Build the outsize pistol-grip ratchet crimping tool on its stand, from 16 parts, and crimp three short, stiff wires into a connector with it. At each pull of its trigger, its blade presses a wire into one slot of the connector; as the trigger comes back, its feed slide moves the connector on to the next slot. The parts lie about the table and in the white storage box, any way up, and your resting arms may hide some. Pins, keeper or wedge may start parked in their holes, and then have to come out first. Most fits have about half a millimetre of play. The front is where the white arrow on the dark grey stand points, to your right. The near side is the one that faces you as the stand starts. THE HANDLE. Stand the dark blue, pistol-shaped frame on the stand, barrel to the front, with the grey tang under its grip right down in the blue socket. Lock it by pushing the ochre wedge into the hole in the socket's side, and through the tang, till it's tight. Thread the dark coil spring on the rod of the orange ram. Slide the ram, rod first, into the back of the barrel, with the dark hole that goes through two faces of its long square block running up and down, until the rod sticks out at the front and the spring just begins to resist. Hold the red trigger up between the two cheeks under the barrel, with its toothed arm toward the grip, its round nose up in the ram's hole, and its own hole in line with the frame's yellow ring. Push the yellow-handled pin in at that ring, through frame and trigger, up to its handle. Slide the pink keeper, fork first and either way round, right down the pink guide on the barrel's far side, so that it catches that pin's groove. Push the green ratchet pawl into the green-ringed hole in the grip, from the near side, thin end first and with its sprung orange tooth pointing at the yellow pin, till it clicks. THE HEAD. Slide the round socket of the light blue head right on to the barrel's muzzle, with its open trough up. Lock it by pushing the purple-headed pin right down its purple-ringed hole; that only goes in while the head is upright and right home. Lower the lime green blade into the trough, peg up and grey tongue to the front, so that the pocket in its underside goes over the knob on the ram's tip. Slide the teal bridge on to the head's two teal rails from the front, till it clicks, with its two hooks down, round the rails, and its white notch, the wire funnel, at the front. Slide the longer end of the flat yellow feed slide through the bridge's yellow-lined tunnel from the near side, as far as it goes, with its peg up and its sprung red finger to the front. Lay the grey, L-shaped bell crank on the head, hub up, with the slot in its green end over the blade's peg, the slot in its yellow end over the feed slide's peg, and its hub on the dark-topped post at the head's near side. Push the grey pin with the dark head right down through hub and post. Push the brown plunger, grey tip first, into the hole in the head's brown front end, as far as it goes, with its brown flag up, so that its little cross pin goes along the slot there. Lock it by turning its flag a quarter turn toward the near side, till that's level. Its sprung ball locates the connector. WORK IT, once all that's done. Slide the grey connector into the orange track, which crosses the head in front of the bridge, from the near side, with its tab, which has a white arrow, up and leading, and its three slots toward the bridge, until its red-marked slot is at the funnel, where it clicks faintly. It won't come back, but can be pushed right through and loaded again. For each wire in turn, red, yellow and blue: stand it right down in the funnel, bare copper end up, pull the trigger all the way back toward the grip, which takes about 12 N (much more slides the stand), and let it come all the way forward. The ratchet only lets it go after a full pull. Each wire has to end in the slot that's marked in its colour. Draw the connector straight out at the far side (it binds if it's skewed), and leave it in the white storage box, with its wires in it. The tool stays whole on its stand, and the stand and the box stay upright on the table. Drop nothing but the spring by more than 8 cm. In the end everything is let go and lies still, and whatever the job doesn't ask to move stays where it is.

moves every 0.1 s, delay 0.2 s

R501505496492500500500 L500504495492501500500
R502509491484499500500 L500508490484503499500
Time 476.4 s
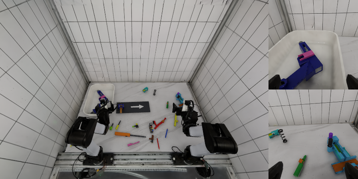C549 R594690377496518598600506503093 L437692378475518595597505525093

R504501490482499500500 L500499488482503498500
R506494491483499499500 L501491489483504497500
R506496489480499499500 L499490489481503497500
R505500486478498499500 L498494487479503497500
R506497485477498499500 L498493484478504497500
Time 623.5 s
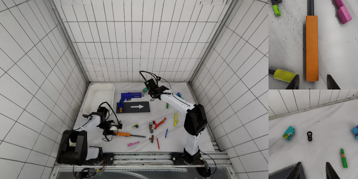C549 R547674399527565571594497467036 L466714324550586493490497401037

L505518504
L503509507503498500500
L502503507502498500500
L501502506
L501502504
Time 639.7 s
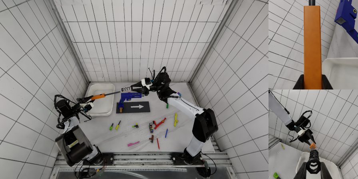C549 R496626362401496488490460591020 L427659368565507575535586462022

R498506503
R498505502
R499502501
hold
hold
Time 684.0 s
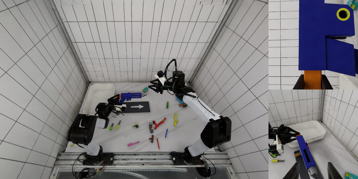C549 R527640384411526537538500593042 L469675385546497589499600503022

hold
hold
L500500500500500500521
L500500499500500500521
L500500500500500500518
L497500500
L496500501
L497500500
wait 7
R505508499495506499500 L494500491
R509517498489513498500 L490501481500501500500
R513525494484519497500 L487501473
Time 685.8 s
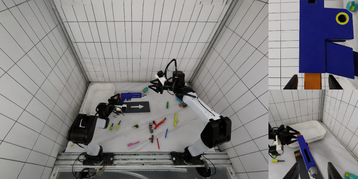C549 R527640384411526537538500592042 L470675384547498588499600503042

R515527491482522497500 L487496471
R516527489481523497500 L493493480
R517529490480524497500 L498493489
R518532491479524496500 L502494495
R519535490478524496500 L501495496
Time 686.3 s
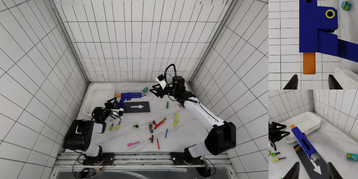C549 R532650380422538550559515580042 L465676376547499588499600502042

R520536489478525496500 L501495496
R521536487478525496500 L500495497
R520534486479525496500 L500496497
R521534486479525496500 L500498498
R521534485479525496500
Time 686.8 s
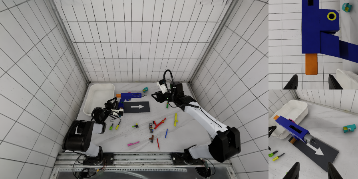C549 R538662376439556557578528556042 L465675376548498588499600503042

R521535485479525495500
R522535484480526495500
R522535483480526495500
R522536483479526495500
R522535483479525495500
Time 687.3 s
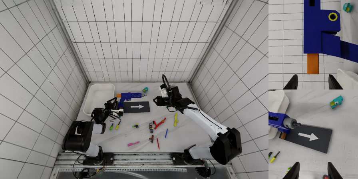C549 R544674370459573555591534522042 L465675375548497588499600504042

R521536483479525495500
R521538483479524494500
R520538483479524494500
R520536483479523494500
R520535483479523494500
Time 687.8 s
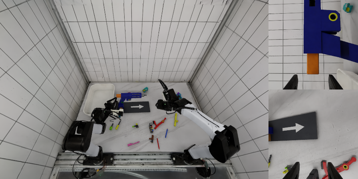C549 R549684365475585546594533491042 L465675375548497588500600503042

R520533484480523493500
R519530485481524493500
R519528485482524493500
R519527485482524493500
R520527484481523493500
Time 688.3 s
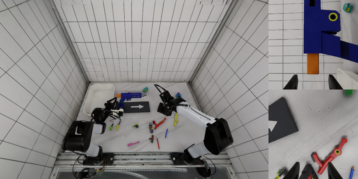C549 R555697359489596527589521461042 L465675375548497588500600503042

R516518488486517494500
R516516489487516495500
R514514489488515495500
R514516489488515495500
R511513490489511496500
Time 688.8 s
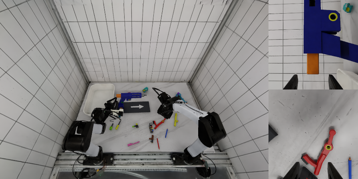C549 R559706356498599512579509440042 L465675375548497588500600503042

R510511490490509496500
R509509491491508497500
R509510492491507496500
R510510491491507496500
R510510491491507496500
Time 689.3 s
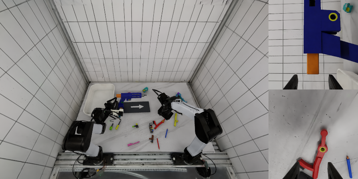C549 R560709354500600505574503433042 L465675375548497588500600503042

R510510491491507496500
R509508492492505497500
R507505492493504497500
R506502493495503497500
R505501493495502497500
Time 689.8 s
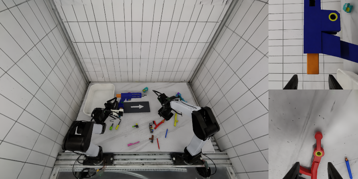C549 R562712354501600500570499429042 L465675375548497588500600503042

R506501493495502497500
R506502493495502497500
R505502494496501497500
R504502495497501498500
R503500497
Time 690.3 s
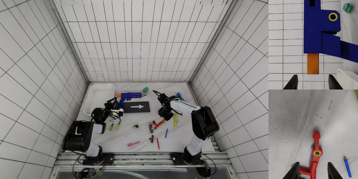C549 R562712353502600497569496428042 L465675375548497588500600503042

R502500499
hold
hold
hold
R500510504502500500500
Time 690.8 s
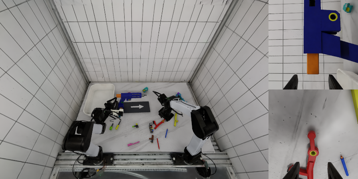C549 R563713352503600495569494428042 L465675375548497588500600503042

R499520507503500501500
R501528503501500500500
R503532497499500499500
R502524497
R501514499
R500506501
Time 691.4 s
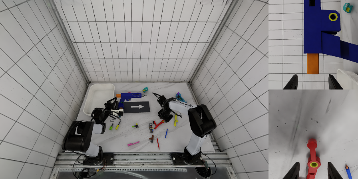C549 R563720351504600494568493427042 L465675375548497588500600503042

R500505500
R501505498
R501505498500500499460
R501503498500500499460
R500502499500500500480
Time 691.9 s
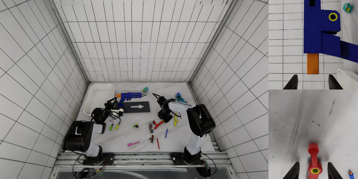C549 R563721352503600495568494427021 L465675375548497588500600503042

R500502499500500500479
R500502499500500500479
R500487499
R501472499
R501472499
R500474501
R499480502
R499484501
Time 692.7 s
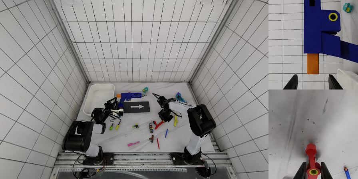C549 R564718351504600494568493427021 L465675375548497588500600503042

R498485502
R498485503
R498487504
R498491503
R499497501
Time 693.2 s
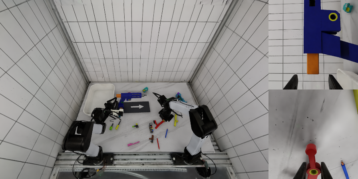C549 R564715352504600495568494427021 L465675375548497588500600503042

hold
hold
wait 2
R497490503502492503490 L501506498492497498500
R495478506505484506490 L502512495484495496500
R489467508508479509490 L505514491476494494500
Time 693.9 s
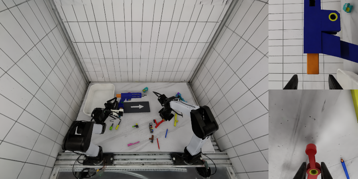C549 R564714352504600495569494428021 L465675375548498588500600503042

R484461509511476511490 L508519489471494492500
R479462507511475511490 L508523488467493491500
R475466505510475510490 L508522489465493491500
R472468503510475510490 L508517488465492490500
R467469501511475510490 L509514486465492490500
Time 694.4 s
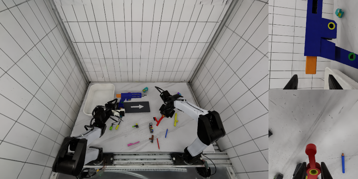C549 R559700356492599509584511447021 L468675370543515589509597479042

R463469500511475510490 L510514484465492490500
R460468500512476510490 L509513483465492490500
R457469500513476510490 L509511482467492491500
R455470499513476511490 L508508481468492491500
R466478501511482509490 L505507485476494493500
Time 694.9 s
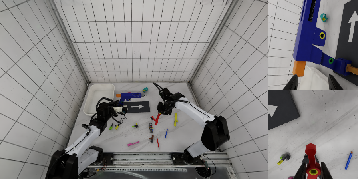C549 R548689355480597517594524474021 L473675366540541582524582447042

R464477502512483509490 L505506485478494494500
R460476501513483510490 L507505485478495494500
R462477501512485509490 L508501488482496495500
R458475501513484510490 L509499489482496494500
R456474500514484511490 L509502487479496494500
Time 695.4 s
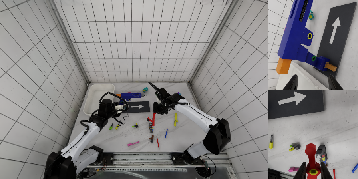C549 R536682352469593521595532497021 L475675361539557572535563431042

R459476500513485510490 L509501488481497494500
R456476497512485511490 L511499487481497493495
R453476496512485511490 L513500484479498492495
R455478496511486510490 L514500485481499493500
R466483499509490508490 L515498484479499492500
